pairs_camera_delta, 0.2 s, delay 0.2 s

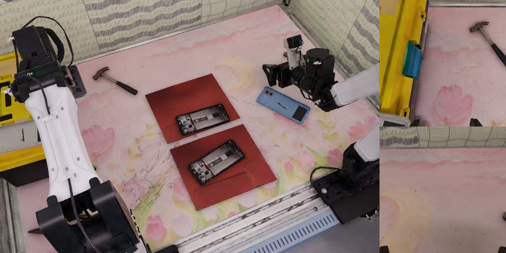R 282 -201 990, -38 -52 77, 92 -33 23, 91. L -300 -88 723, -30 -8 95, 90 -35 26, 44. Camera 837, 0 -52 -86

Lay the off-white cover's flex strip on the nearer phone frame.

L: position x=-93 y=+75 z=-22 rotation rx=-25.9 ry=+10.3 rz=-2.3 grip=-19
